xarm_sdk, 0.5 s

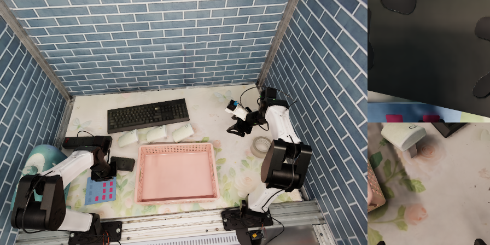R 361 -297 161, 33 58 -75, 87 -50 0, 73. L 219 271 15, -1 0 -100, 9 -100 0, 11. Camera -119 -46 904, 57 -4 -82, -9 -100 -1
right.set_servo_cartesian([361.3, -297.2, 160.8, -179.7, -41.8, 60.0])
right.set_gripper_position(676)
left.set_servo_cartesian([218.8, 271.4, 15.0, 180.0, 0.5, 5.2])
left.set_gripper_position(98)

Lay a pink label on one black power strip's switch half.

right.set_servo_cartesian([361.2, -297.1, 160.9, -179.7, -41.8, 60.0])
left.set_servo_cartesian([253.8, 298.6, 97.6, 179.8, -4.1, 4.8])
left.set_gripper_position(76)
